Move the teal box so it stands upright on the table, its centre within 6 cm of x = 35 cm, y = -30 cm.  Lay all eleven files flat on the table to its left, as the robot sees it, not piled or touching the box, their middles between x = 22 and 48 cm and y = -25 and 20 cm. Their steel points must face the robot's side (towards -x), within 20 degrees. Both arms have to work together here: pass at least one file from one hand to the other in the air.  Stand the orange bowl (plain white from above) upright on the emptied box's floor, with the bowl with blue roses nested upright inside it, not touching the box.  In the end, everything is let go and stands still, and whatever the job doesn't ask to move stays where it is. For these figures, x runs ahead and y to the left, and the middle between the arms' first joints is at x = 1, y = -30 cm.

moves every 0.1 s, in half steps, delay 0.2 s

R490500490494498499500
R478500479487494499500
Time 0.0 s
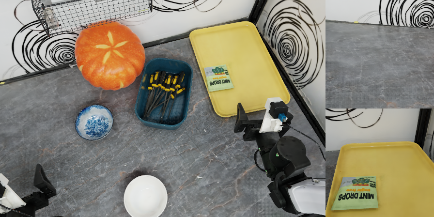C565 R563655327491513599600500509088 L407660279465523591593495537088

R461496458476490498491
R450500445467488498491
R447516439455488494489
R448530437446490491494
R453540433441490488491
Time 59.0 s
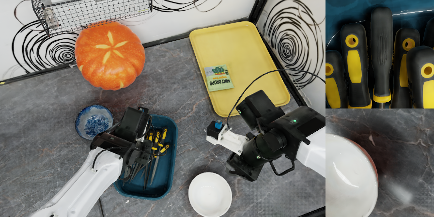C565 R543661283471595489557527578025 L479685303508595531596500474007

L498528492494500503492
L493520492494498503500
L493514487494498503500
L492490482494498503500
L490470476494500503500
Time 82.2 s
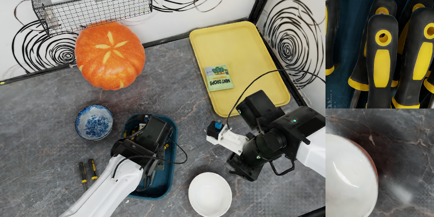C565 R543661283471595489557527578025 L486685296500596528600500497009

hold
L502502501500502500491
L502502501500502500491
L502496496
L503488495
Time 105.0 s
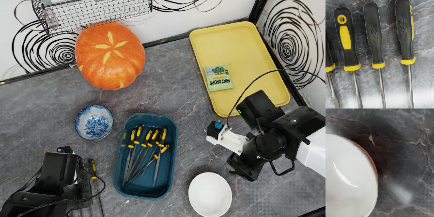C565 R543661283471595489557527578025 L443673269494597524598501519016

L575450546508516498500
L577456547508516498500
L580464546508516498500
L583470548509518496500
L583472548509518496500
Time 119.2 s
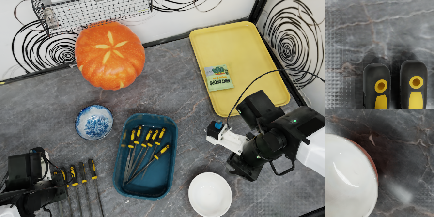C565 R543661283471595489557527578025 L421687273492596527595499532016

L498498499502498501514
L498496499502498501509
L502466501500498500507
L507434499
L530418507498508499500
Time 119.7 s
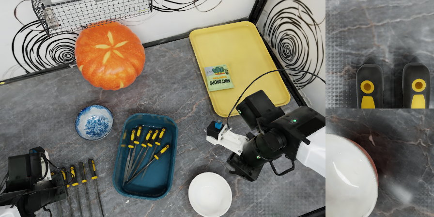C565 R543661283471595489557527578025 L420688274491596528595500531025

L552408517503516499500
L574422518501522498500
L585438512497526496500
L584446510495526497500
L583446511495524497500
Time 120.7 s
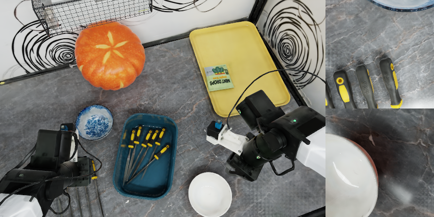C565 R543661283471595489557527578025 L443668284497595532600501506024

L587478507492530498500
L589484508492532498500
L592488507493534496500
L595490507493534496500
L593490506493534496500
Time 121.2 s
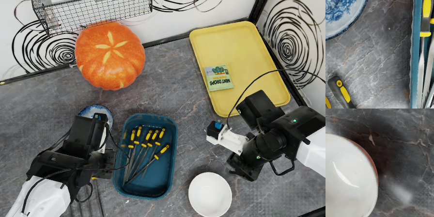C565 R543661283471595489557527578025 L459666289502595531599502487024

L568490501494524494500
L557492500496524495500
L553496499495522497500
L554496505495524497500
L546494500495518497500
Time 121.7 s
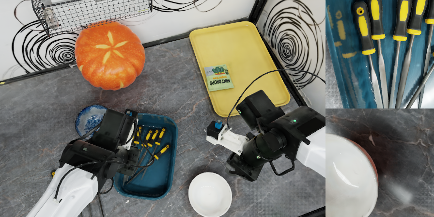C565 R543661283471595489557527578025 L472666292508595529595502469024

L531500497495512497500
L518504496494508494500
L514508499494504494500
L513506501497504494500
L513502505498502495500
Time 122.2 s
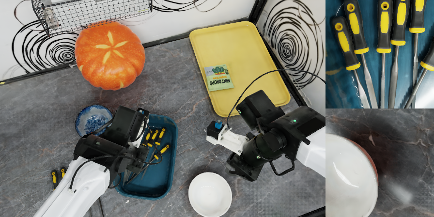C565 R543661283471595489557527578025 L477669294509596528592503461024

L512502507499502493500
L511506506498502495500
L510504503498502495500
L509498500498500495500
L508494498497500494500
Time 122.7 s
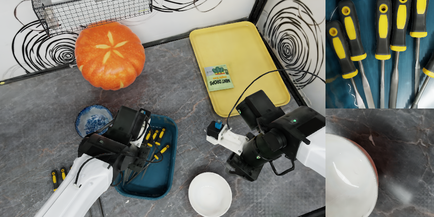C565 R543661283471595489557527578025 L477672296509596527592503460024

L509494496497500494500
L507494495496500495500
L508494493496500495500
L507494495
L507494495
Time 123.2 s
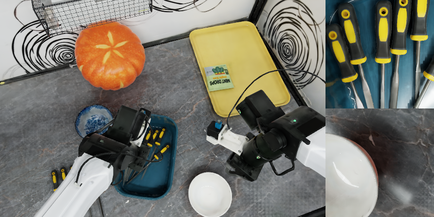C565 R543661283471595489557527578025 L478672296510596528592502460024

L505494496
L502498496
hold
hold
hold
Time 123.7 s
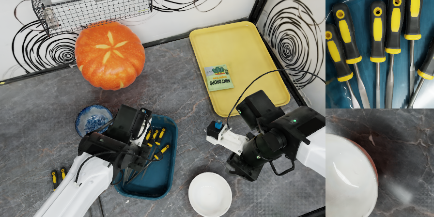C565 R543661283471595489557527578025 L478672296511596526592500460024

hold
hold
L504522509500502500485
L506546515500504500485
L508566523503504499492
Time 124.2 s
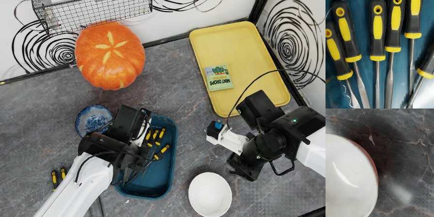C565 R543661283471595489557527578025 L478672295511596526592500460021

L509572525503504499500
L510564524505504498500
L507556520505504498500
L506540515505504498500
L503528511504504500500
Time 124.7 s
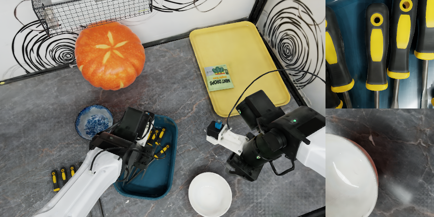C565 R543661283471595489557527578025 L480684299511596524592499460009

L501516507
L501512503
L499508502
L498510499
L498508499
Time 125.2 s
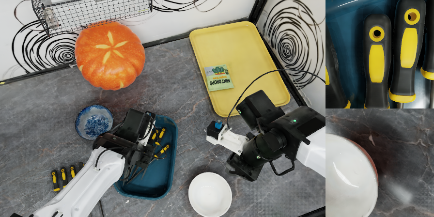C565 R543661283471595489557527578025 L481687300512596526592499460009

L498510499
L496510498
L497508496
L497510496500502500491
L497510496500500500491
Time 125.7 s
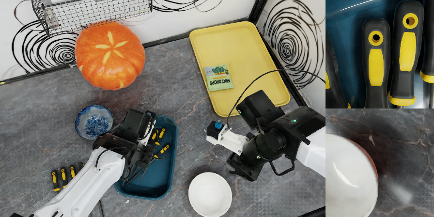C565 R543661283471595489557527578025 L481687301512596527591500459009

L493504492
L492496489
L491474484
L489454478
L492414477
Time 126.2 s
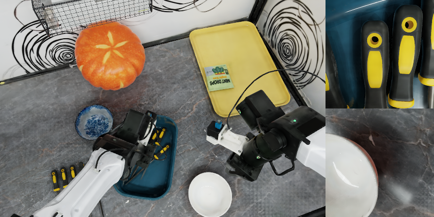C565 R543661283471595489557527578025 L481687301513595528591500458003

L497374480
L505348496
L511336504506498497498
L507378499
L501422487
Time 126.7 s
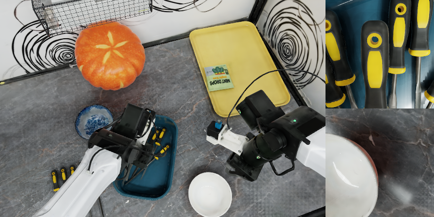C565 R543661283471595489557527578025 L480676299511596525591500458003

L497456480
L500460484
L502458492
L504456497506498497498
L504456500506498497498
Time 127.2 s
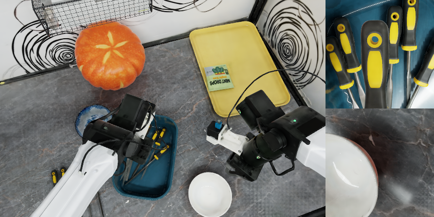C565 R543661283471595489557527578025 L480669299511597523591500458003

L504460505507498495498
L503476506506498497498
L501494503
L500506500
L500508500
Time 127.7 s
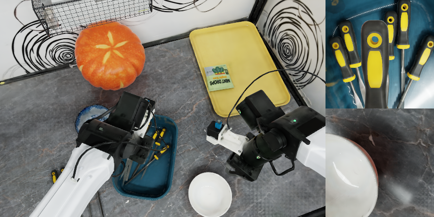C565 R543661283471595489557527578025 L481663298512596526591500459003

L500508500
L500508500
L500508500
L500508500
L500506500
L500506500
L500504500
L500504500
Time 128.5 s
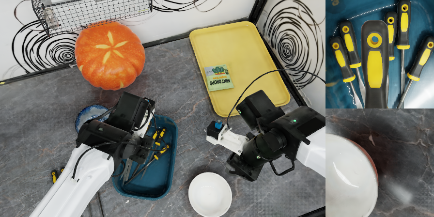C565 R543661283471595489557527578025 L481663299512596527591500459003

L479504488499494502498
L455504478499486502498
L432498465500478500498
L419482469505472498498
L412472477508468498498
L415474480510468499498
L417484477507468499498
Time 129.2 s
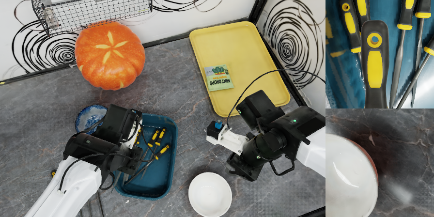C565 R543661283471595489557527578025 L472666291510597524594499467003

L415490471506468501498
L415496471506468501498
L414498473506470501498
L416506474506470501498
L416510474505472503498
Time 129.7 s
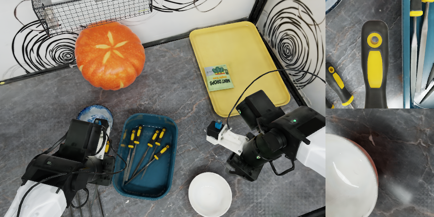C565 R543661283471595489557527578025 L456666283505596527599499486003

L419516473505472503498
L419518473505474503498
L420520474506474501498
L420518476508474502498
L420518476507474504498
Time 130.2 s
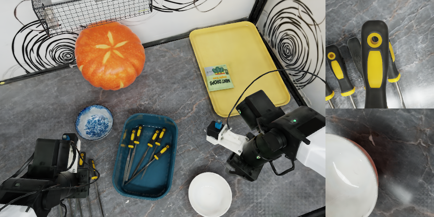C565 R543661283471595489557527578025 L442670276501596527600499502003

L421518477507474504498
L420520476507476504498
L424520476505476503498
L443510487505484503498
L458514493507490504498
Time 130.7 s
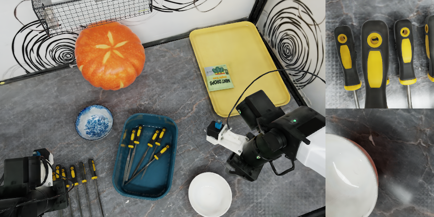C565 R543661283471595489557527578025 L426677268495596527598499522003

L467518498507494504498
L469524494504494505498
L473516499503496504498
L482518504
L487522502
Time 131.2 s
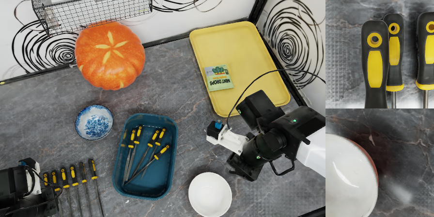C565 R543661283471595489557527578025 L419681265492596528595499530003

L489528499
L490528497
L489524499
L489524499
L489522499
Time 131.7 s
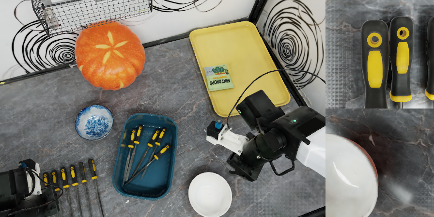C565 R543661283471595489557527578025 L418684265492595529595499531003

L489518499
L491512500
L492508498
L493510496
L493510496
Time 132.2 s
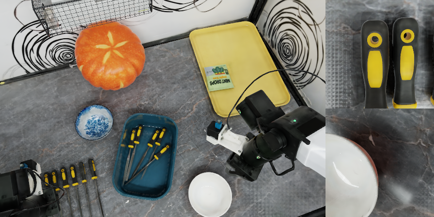C565 R543661283471595489557527578025 L418686265492595530595499531003

L493510496
L494508494
L495504497
hold
hold
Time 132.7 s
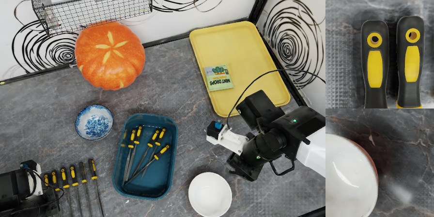C565 R543661283471595489557527578025 L417687265492595529595499531003

hold
hold
L500498500500500500518
L500496500500498500518
L502468501500500500514
L505438503
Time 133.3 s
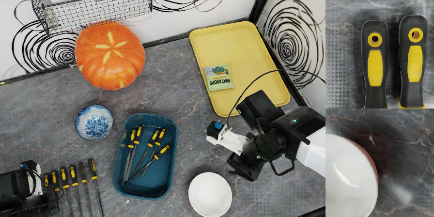C565 R543661283471595489557527578025 L417688265491595529595500530012

L525422514503506499500
L546416525504514500500
L566436525501520498500
L578454520496522498500
L578460520496520498500
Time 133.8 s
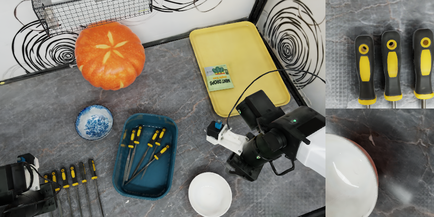C565 R543661283471595489557527578025 L418679267491595530596500528020

L576460524496518498500
L574460527496518498500
L572466526496518498500
L574470523496518500500
L575470521496518500500
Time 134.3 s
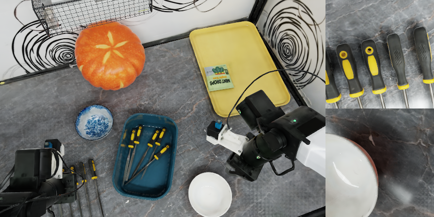C565 R543661283471595489557527578025 L435671275497595532600500509020

L576468524496520498500
L573470524496520498500
L576476524496522498500
L579482523494524499500
L584490521494526499500
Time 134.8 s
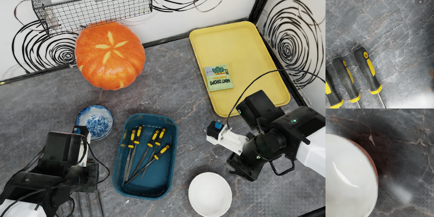C565 R543661283471595489557527578025 L449666281502595531600501493020

L584492521496530498500
L585494520496530498500
L587494521496532498500
L588494523496532498500
L587496521496532498500
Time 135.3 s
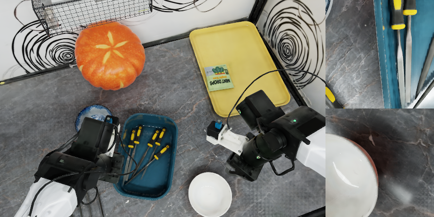C565 R543661283471595489557527578025 L464665288505595530597502476020

L563496510495524497500
L555500508495522497500
L549504506495522497500
L549504511496522495500
L540504506496518495500
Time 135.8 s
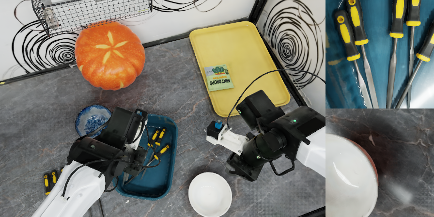C565 R543661283471595489557527578025 L477666293510596528592502461020

L531508501497512496500
L521510503497508496500
L516512504497506496500
L517514507498504495500
L518512510500504496500
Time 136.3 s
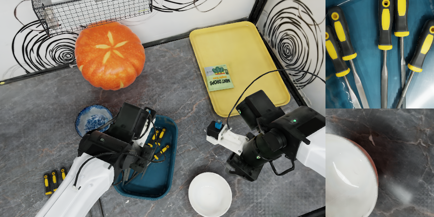C565 R543661283471595489557527578025 L480668295511596526589502455020

L519508511501504494500
L518510510501504494500
L516506509500504496500
L515502506500504496500
L514500503
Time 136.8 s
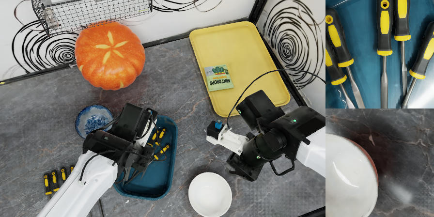C565 R543661283471595489557527578025 L481671296511596525589502454020

L514496503
L513494505501502494500
L514494503
L512496502
L510496503
L508496502
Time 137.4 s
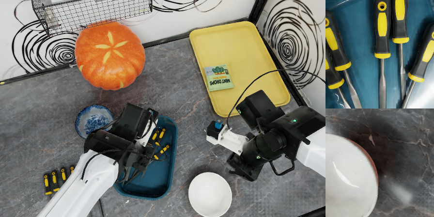C565 R543661283471595489557527578025 L481672296513596525588501453020

L505498503
hold
hold
hold
hold
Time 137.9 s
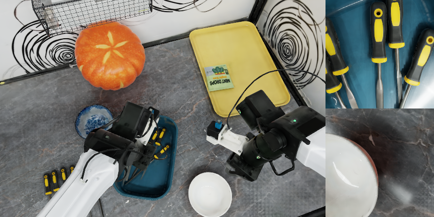C565 R543661283471595489557527578025 L482672297514596525588499453020

hold
L505524503499500502493
L510548508499500502493
L512568511
L514578512
L510570510
L508562511
L502542508
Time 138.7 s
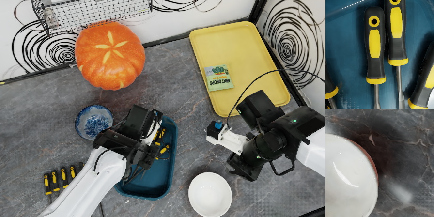C565 R543661283471595489557527578025 L484681299514596524588499452014

L500530504
L498518499
L496514495
L496514491
L494514490
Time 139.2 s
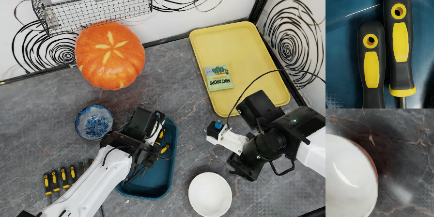C565 R543661283471595489557527578025 L486687302515595526587500451014

L494512490
L496510491
L497510489
L496510491
L497510489497500501486
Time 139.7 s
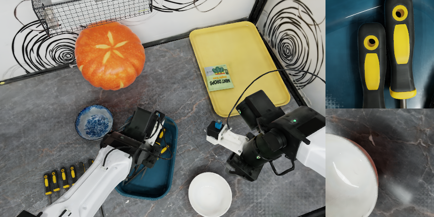C565 R543661283471595489557527578025 L486687302515595526588499452014

L497512489497502501486
L494504485495502502495
L493496484
L491474479495502502500
L487454474495502502496
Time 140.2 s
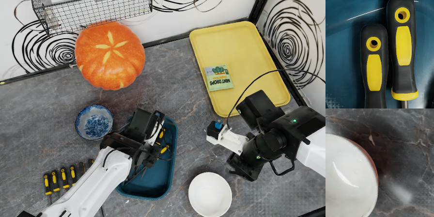C565 R543661283471595489557527578025 L486687302515595528588500453005

L488414475
L493374480
L499350493
L505336507509502496496
L504372505509502496496
L499414497
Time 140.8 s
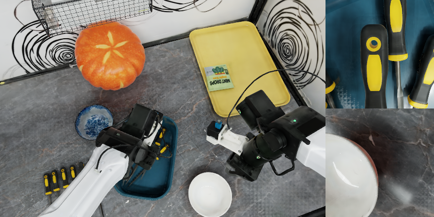C565 R543661283471595489557527578025 L484677298512597522588500453005

L496448491
L497456496
L501454503506500497496
L503452506509500496496
L504452509509500496496
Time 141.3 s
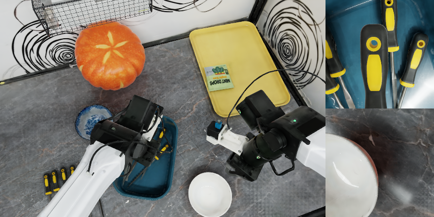C565 R543661283471595489557527578025 L484670298512597521588499453005

L505458512509500496496
L502472508506502497496
L501494503
L499508497
L500510496
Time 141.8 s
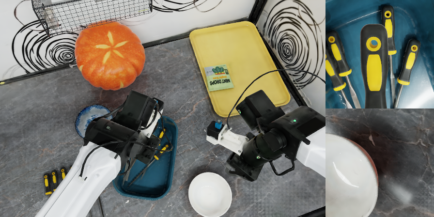C565 R543661283471595489557527578025 L485663299514596526588500453005

L501510498
L499510497
L499510497
L499510497
L499510497
L499508497
L500506500
L500504500
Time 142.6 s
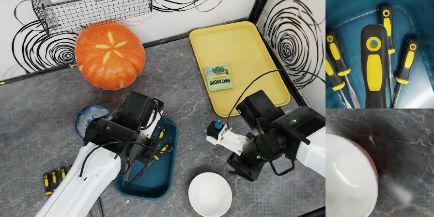C565 R543661283471595489557527578025 L485663298514596525588500452005

L501504503
L501504503
L502504501
L499504502
L499504502
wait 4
L480504491500492500496
L458504481500486500496
L437498470500478500496
L420472474507472499496
L418450482514468496496
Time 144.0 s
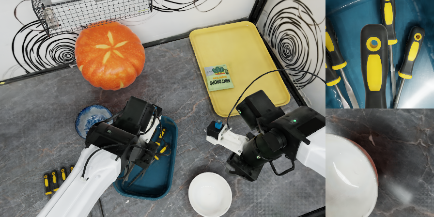C565 R543661283471595489557527578025 L483667296513597522588499452005

L419450485515466497496
L418462482513466498496
L419472478510466499496
L417476477509468500496
L417476477511468501496
